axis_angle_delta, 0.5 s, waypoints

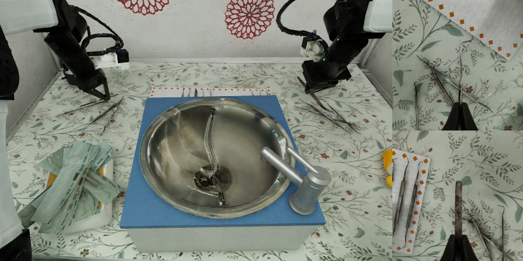R 483 -284 82, 35 6 -94, 19 -98 1, 8. L 460 289 75, 8 -27 -96, -86 -50 7, 3. Camera -71 13 486, 70 3 -72, 3 -100 -2

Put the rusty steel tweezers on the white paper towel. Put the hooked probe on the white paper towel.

right position: 3.1 14.1 0.7; rotation: 0.05 0.05 -1.00 12.3; gripper: 0.0
left position: 3.5 -11.7 2.3; rotation: 0.07 -0.05 1.00 42.8; gripper: 0.0
